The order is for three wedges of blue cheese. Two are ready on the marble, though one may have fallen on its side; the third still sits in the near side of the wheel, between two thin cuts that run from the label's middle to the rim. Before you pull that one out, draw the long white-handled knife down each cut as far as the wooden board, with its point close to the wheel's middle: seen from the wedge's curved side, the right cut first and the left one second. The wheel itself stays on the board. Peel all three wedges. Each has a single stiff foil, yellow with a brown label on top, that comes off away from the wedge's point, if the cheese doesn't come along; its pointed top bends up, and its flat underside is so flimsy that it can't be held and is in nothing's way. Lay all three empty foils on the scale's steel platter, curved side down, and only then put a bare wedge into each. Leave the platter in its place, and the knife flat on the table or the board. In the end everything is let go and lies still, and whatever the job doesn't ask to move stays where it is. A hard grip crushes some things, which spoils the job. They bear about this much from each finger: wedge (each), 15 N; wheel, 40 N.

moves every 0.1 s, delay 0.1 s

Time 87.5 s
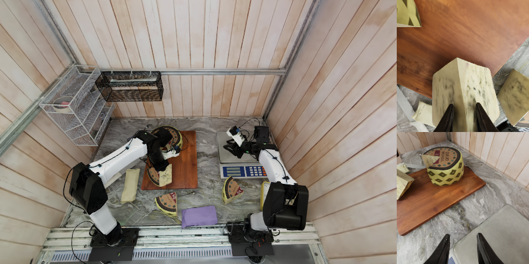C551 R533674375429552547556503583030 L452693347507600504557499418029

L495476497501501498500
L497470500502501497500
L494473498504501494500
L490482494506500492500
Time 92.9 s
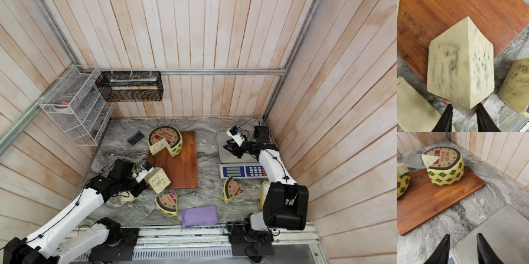C551 R533674375429552547556503583030 L435699330536586537573498432032

L493504491497501503500
L493503492497501503500
L494503492498502503500
L494503493498502503500
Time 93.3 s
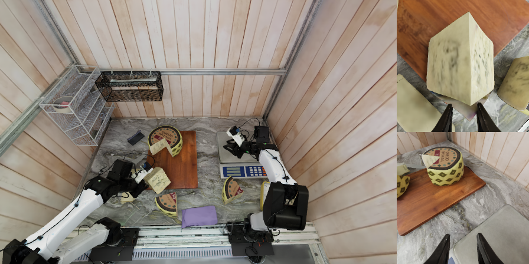C551 R533674375429552547556503583030 L435699329536586536573498432032

L495503494498501503500
L497502496
L498501497
hold
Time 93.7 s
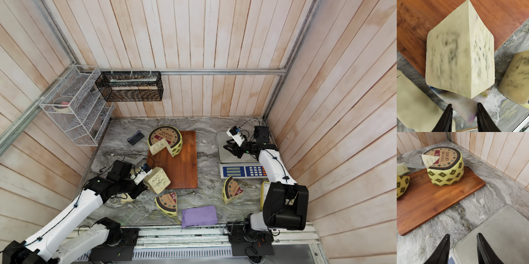C551 R533674375429552547556503583030 L433700328535587534573498431032

hold
L501498501
L502498502
L502498502
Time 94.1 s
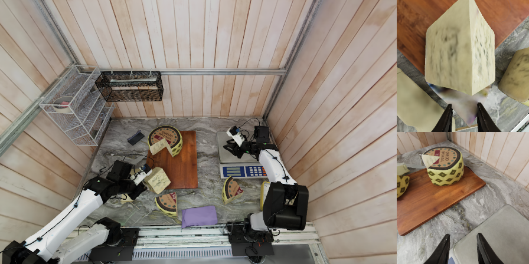C551 R533674375429552547556503583030 L433700327534588533573498431032

L501498503
L501498503
L501498502
L501498502
L501498502501500499527
L501498502501500499527
L501498502501500499515
L501498502
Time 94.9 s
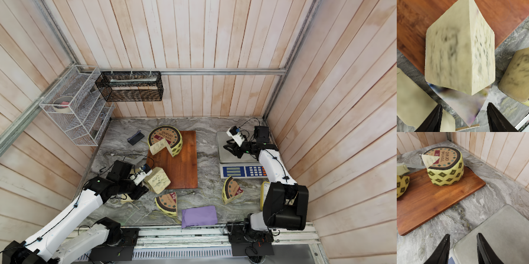C551 R533674375429552547556503583030 L433700327534588534573498431058

L501498502
L501499501
L502499501
hold
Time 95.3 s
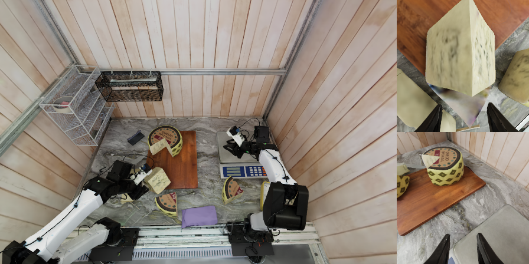C551 R533674375429552547556503583030 L433700327534588534573499431058

hold
hold
L500490500500500500509
L500480500500500500509
L500470500500500500514
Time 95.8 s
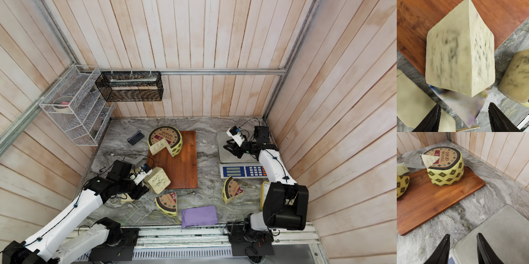C551 R533674375429552547556503583030 L433699328534587534572499431064

L500467499500500501509
L500478497500507505508
L500490496501513509500
L503497498506525515509
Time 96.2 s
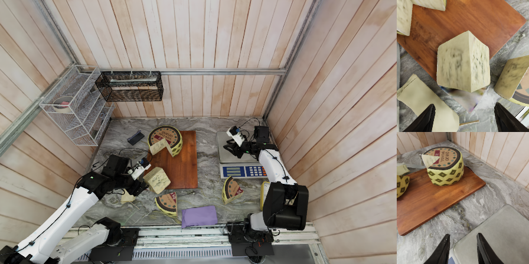C551 R533674375429552547556503583030 L434689330536586537571501429077

L506497502510534520508
L507492507515541523510
L507490510517544525506
L506491510518545526506
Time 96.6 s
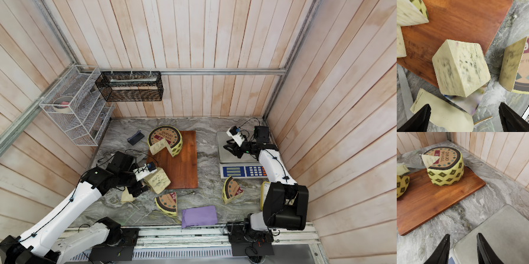C551 R533674375429552547556503583030 L437688331534588533543517411088

L506492510518546526500
L505492510518546526500
L506492510518546527500
L507491510517547527500
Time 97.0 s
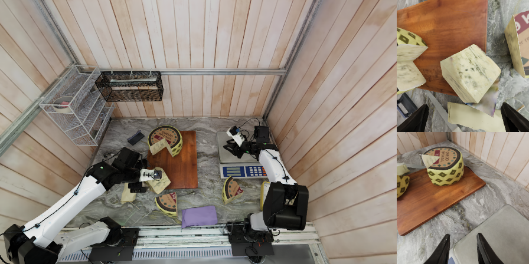C551 R533674375429552547556503583030 L441685335530589534495537407092

L507491510517547527500
L504493509515540524500
L502495506512533521500
L499498503508522515500
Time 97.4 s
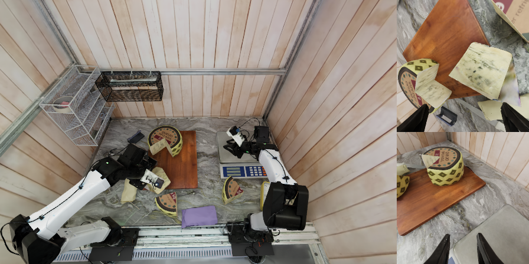C551 R533674375429552547556503583030 L444682339527589536449545426092

L497499502504513510500
L496500500502506507500
L496499500501503505500
L496500500500501504500
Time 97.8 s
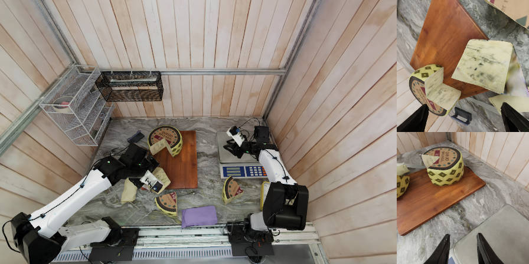C551 R533674375429552547556503583030 L445681340525589537436544437092

L497499500500501503500
L497500499
L498501499
hold
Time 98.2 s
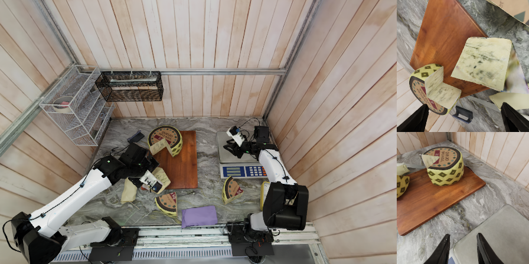C551 R533674375429552547556503583030 L444681340524590537435543438092

hold
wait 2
L499506498501499499500
L498513496503498499500
L497519495503498499500
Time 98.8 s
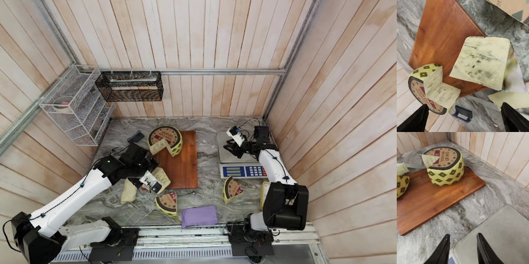C551 R533674375429552547556503583030 L444682339523590537434542438092

L496522496503498498500
L498520502503497497500
L499520504503497497500
L496517501502497497500
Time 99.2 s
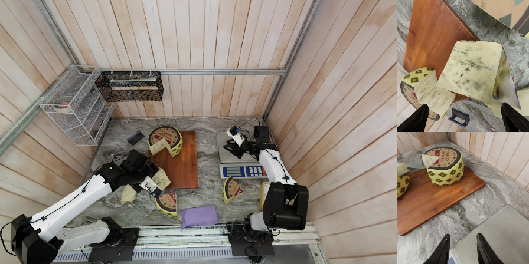C551 R533674375429552547556503583030 L443689337522590537433542439092

L492514497502498497500
L489510493502498497500
L486508490502498497500
L486509488
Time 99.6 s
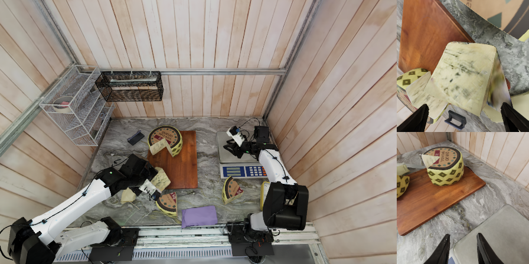C551 R533674375429552547556503583030 L441693336522589539434543438092

L486511486
L496506496499500499500
L507501506497500500500
L515497513496500501500
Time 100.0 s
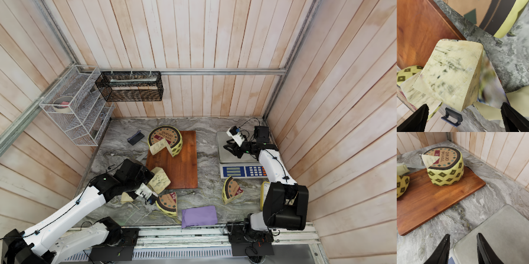C551 R533674375429552547556503583030 L437694333522589540435544438092

L518491518497499501500
L514494513494498503500
L507495508492497506500
L503499504489496508500
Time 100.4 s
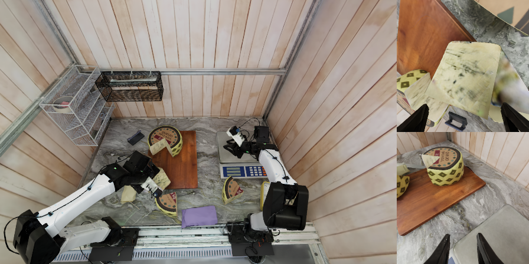C551 R533674375429552547556503583030 L443693339519592535433538437092

L501502501488495510500
L499503499488495509500
L499503499490496508500
L499503499492496506500
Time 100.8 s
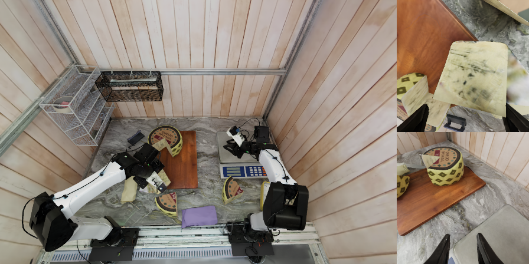C551 R533674375429552547556503583030 L445692341510596526431526433092

L501503500495497504500
L500504500494497504500
L500505500493497505500
L500506500492496506500
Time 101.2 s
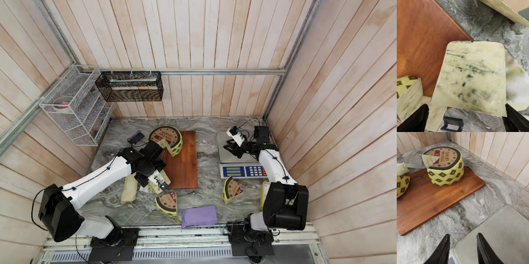C551 R533674375429552547556503583030 L445693342504598520430517431092

L499507500492496507500
L499507499492496507500
L499507499491496507500
L499510499493497505500
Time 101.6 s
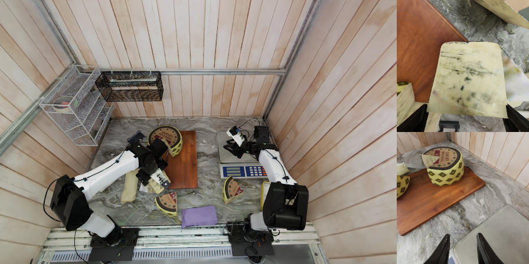C551 R533674375429552547556503583030 L445695342496599511430505429093

L499512499495497504500
L499512499497497502500
L499512500498497501500
L499512500499497501500
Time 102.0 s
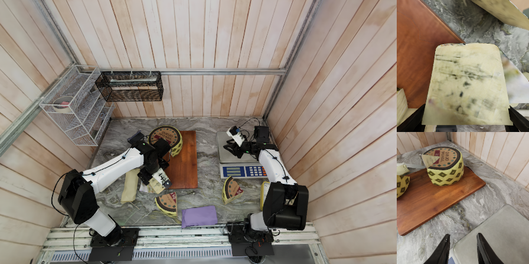C551 R533674375429552547556503583030 L444697342492599506431499428093

L498514500499498501500
L498516500498498501500
L498514500498498501500
L498511500
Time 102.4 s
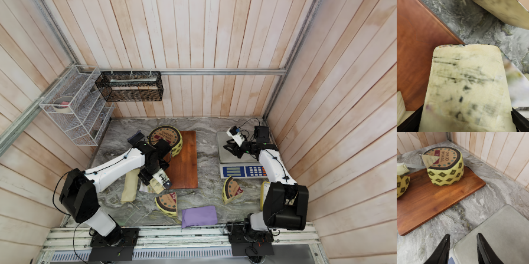C551 R533674375429552547556503583030 L444699342491599505431498428093

L498509500
L498508500
L498508500
L499507500499498500495
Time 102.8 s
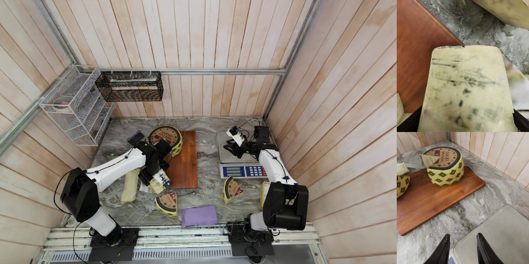C551 R533674375429552547556503583030 L444700342490599505431497428093

L500504499500498500495
L500502500500498500495
hold
hold
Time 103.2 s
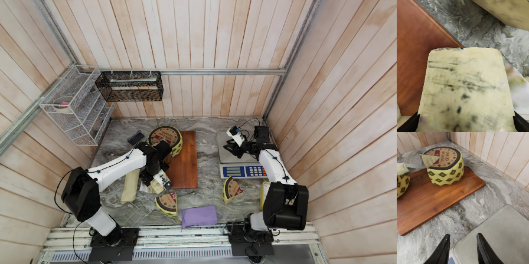C551 R533674375429552547556503583030 L444702341490599504432496427088

hold
hold
hold
hold
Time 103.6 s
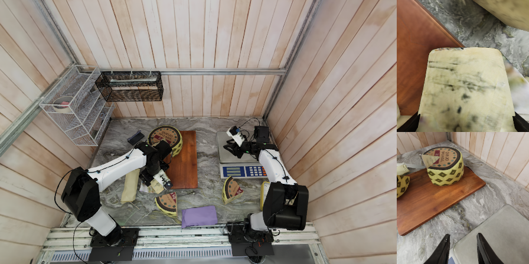C551 R533674375429552547556503583030 L444702341490599504432496426088

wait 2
L500500500500500500495
L500500500500501500495
L500500500500501500495
L500500500500501500508
hold
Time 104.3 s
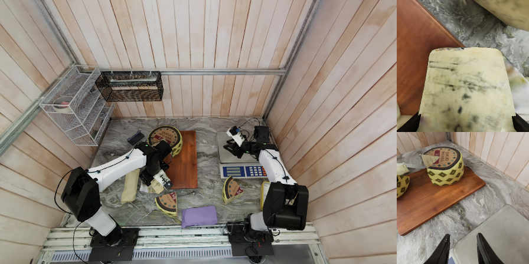C551 R533674375429552547556503583030 L444702342490599504432497426086

hold
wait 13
L500491500
L500482500
L500463500
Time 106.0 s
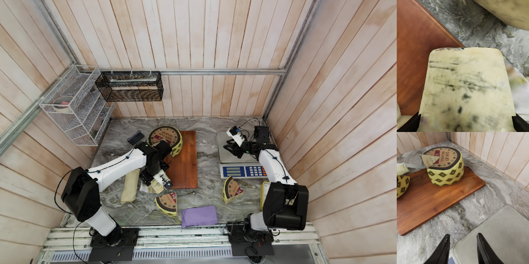C551 R533674375429552547556503583030 L444702342490599504432496427086

L500445500
L500435499502495498500
L499436496502491498500
L499451491500480496500
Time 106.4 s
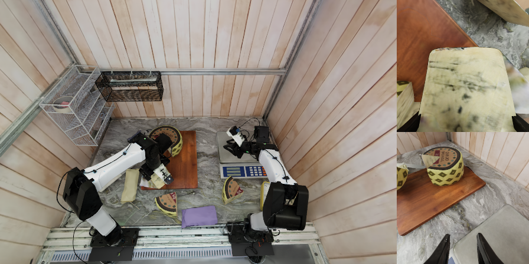C551 R533674375429552547556503583030 L447690345492599507432500427086

L501461489500471495500
L505471491501463492500
L509474495503458490500
L512474498505455488500
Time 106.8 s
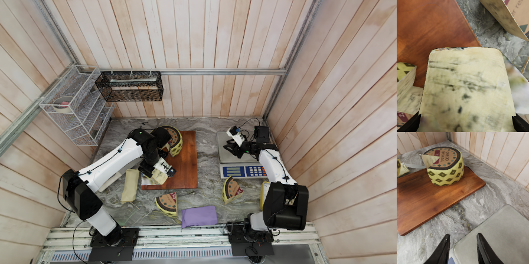C551 R533674375429552547556503583030 L448682344495600506452503413086

L516472500507454487500
L517472502507453486500
L518471503508453485500
L519471505508453485500
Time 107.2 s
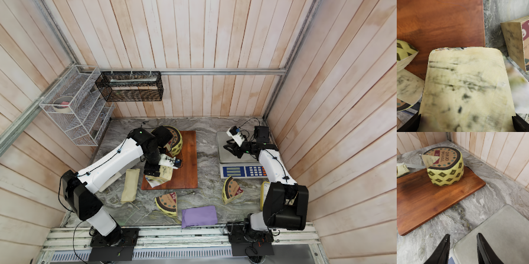C551 R533674375429552547556503583030 L451680344499600509491509401086

L519471506509453484500
L520471507508453483500
L520472508508452483500
L520472509508452482500
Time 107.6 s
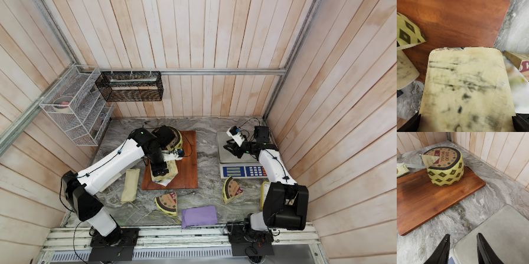C551 R533674375429552547556503583030 L456677343504599513533511406086

L520473510508452481500
L520474511508453480500
L520474512508453479500
L522474513508453478500
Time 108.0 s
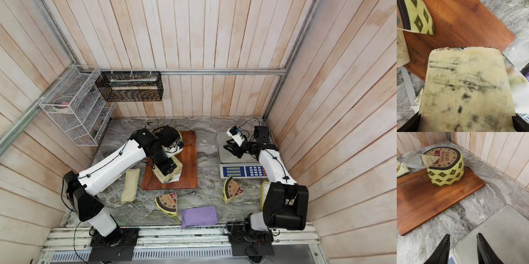C551 R533674375429552547556503583030 L461676343508598517569507428086

L523474513508453478500
R494496498496500501500 L522475514507454477500
R488493496492500502500 L522476514507454476500
R479485493484500503500 L521477515507454475500
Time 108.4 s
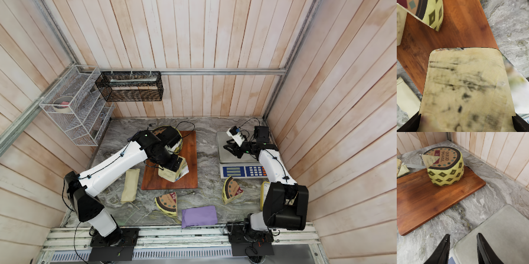C551 R533674375428552546556504582030 L466676344513597522593497462086

R470480490478499503500 L522478515507454475500
R466480487472500504500 L521478514507454474500
R466485483468501504500 L521475515508454474500
R468489480465502504500 L521474516508453473500
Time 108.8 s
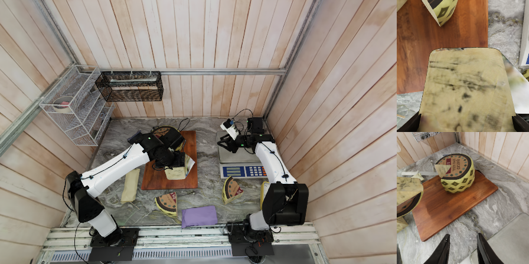C551 R523665374425555536553518583030 L472678345516595527598482502086

R468490479464502503500 L521471517509453472500
R468488479465502503500 L519469517510459474500
R467487478465502503500 L516469517510465477500
R473490480469502502500 L512467516511475482500
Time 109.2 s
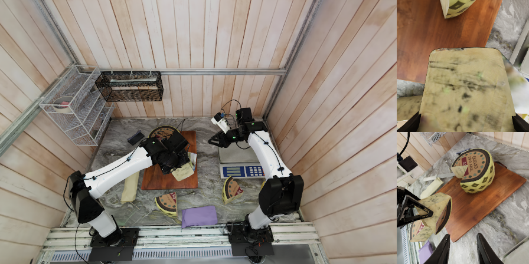C551 R511658370422560518550543575030 L477679346518593533587469539087

R479493482473502502500 L508466515511483486500
R488498487480502501500 L506467514512489489500
R494501490486501501500 L505468513511492491500
R497501493491500501500 L506468512512494491500
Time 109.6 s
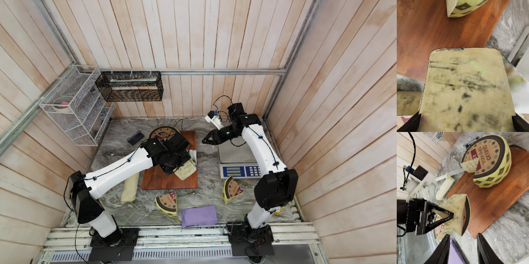C551 R505656366422562507551558563030 L479679347519592536579465550087

R497501495494500501500 L506468512512494492500
R497500497496499501500 L506469511511496492500
R497500498497499501500 L504472508509497493500
R497500499 L502475506507498494500
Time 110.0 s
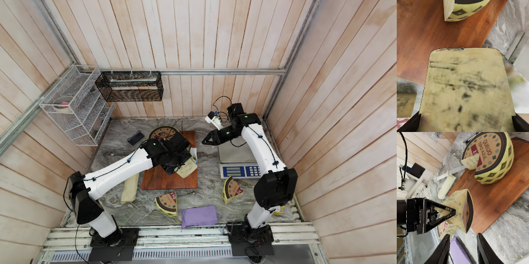C551 R505656365422562504552561560030 L480676348519589541576460551087

R497500499 L502482505505499496500
R498499499 L502492503502500498500
L502500501
L501505499
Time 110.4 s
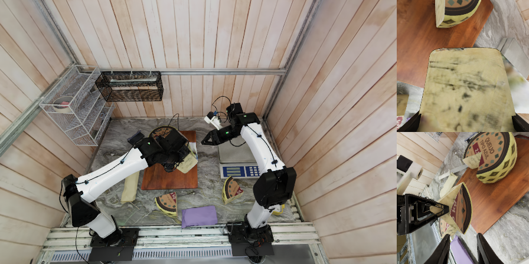C551 R505656364421561502551563559030 L480670350523585547573453550087

L501505499
L501505499
L501505499
L501505499
L501504499
L501504499
L501504499
L501504499
R494499498505501494500 L501504499
R487498495510501487500 L501504499
R483496494515501481500 L500503499
R485491495520503478500
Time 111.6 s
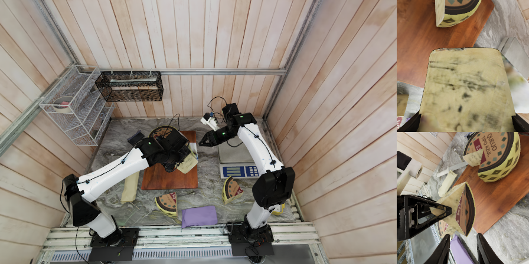C551 R500658362425566501553559562030 L480671350523586546573454550087

R496488501517505484500
R506491506513507490500
R507499511508507494494
R502506512506506496494
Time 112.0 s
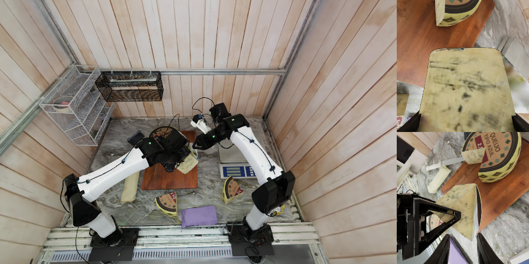C551 R495656360434575508558543569029 L480671350523586546573454550087

R501505509505504497500
R498509508504503498500
R497510507504503498500
R496511506503502498500
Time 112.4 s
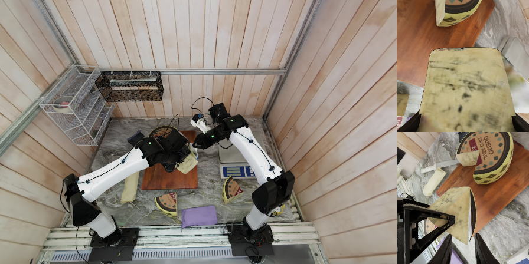C551 R495657362436576512561541568025 L480671350523586546573454550087

R498508506503502498500
R498506507503502499500
R498509507503503499500
R497512507502503498500
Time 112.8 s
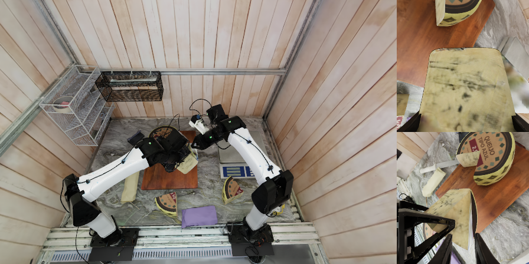C551 R493659362436576512561540569025 L480671350523586546573454550087

R497513506502502498500
R498509507503502498500
R500509507502502498500
R501508507502503498500
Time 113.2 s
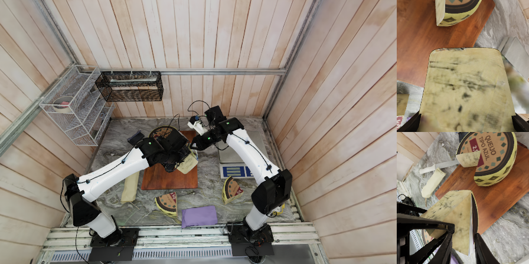C551 R492660362436575513561540569025 L480671350523586546573454550087

R502508506502503498492
R502508506501502498492
R502507505501502498486
R502506505501502498488
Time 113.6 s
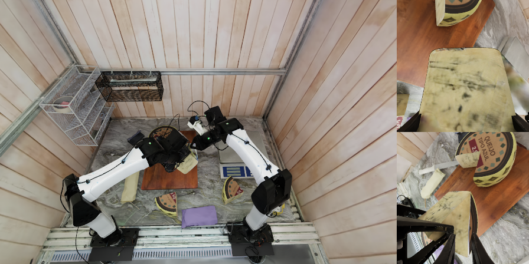C551 R491661363436575513561540568015 L480671350523586546573454550087

R502506504501502498491
R501505503
L502499502
L502498502
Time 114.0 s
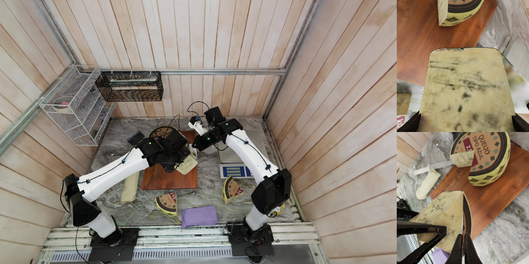C551 R492662364438577515564538567001 L480671349522587545574455550087

L502498502
R498499499 L502498502
R498499499 L502498502
L502498502
R499499499 L502498502
R499499499 L503498502
L503498502
R499499499 L503498502
R499499499 L502498502
L502498502
L502498502
L502498502
L502498501
L502498501
R500502500 L501495500
R500505501 L501492498
R501507502 L500489496
R502509503 L499485494
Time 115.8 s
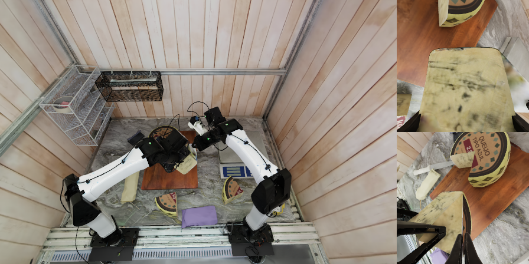C551 R492663364437576516563538568001 L479672350521587545574455551087

R503510504 L499482493
R504511505 L499478492
R505512506 L499477491
R505513505 L498477490
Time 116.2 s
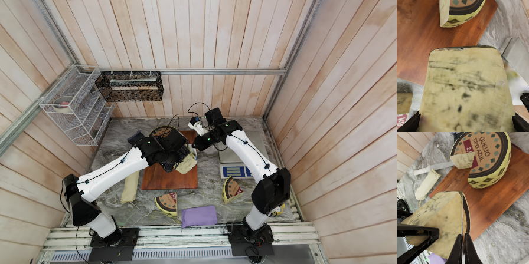C551 R492664365436575516562538569001 L479670349521587545574456551087

R505514504 L497478488
R504514504 L496478487
R508506506 L490483485
R513499509 L485488483
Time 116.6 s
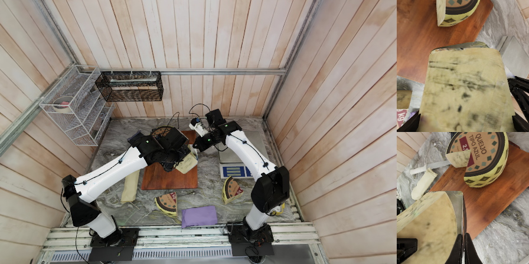C551 R493668367437576516562537569001 L480666348523586546574454550087

R522491516 L480494480
R532484524 L477501478
R540482528499504498500 L475509478497499504500
R543485526497505497500 L475512479496499504500
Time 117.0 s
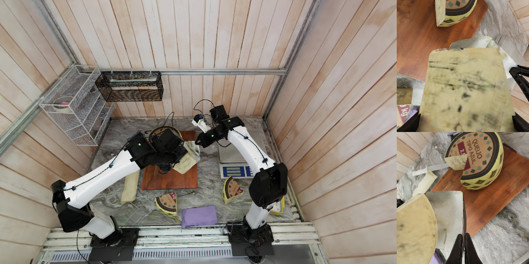C551 R497665373435574515561539569001 L477663345526584548572450548087

R550494526492511498500 L466522488489497507500
R557501527488518500500 L456530495483495509500
R565506529484524502500 L447538501477494512500
R568506531483528503500 L439547500473494516500
